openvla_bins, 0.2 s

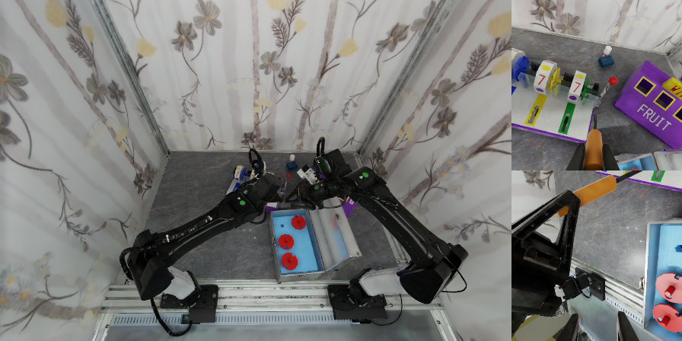R 119 106 696, -72 38 58, 69 47 55, 32. L 45 56 771, 26 -27 93, 95 -10 -30, 15. Camera 901, 1 -63 -77

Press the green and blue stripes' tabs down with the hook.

127 126 130 103 137 140 98 128 139 111 141 132 103 0
